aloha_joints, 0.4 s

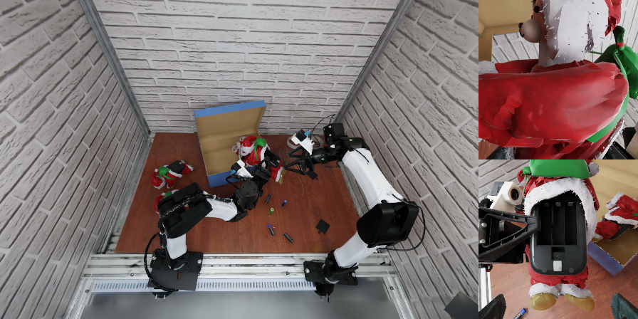R joints 9 96 94 -63 -53 -43, 348 -115 275, 12 82 -56, 91 -32 -26, 92. L joints -54 102 45 66 -37 -69, 349 -14 242, 95 -30 11, -18 -22 96, 68. Camera -135 83 886, 61 1 -79, 7 -100 4
[-0.949, 1.775, 0.779, 1.150, -0.644, -1.201, 0.73, 0.154, 1.683, 1.640, -1.104, -0.922, -0.745, 0.98]

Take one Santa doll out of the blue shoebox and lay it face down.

[-0.947, 1.773, 0.782, 1.136, -0.643, -1.204, 0.61, 0.267, 1.698, 1.555, -0.883, -0.873, -0.582, 0.99]
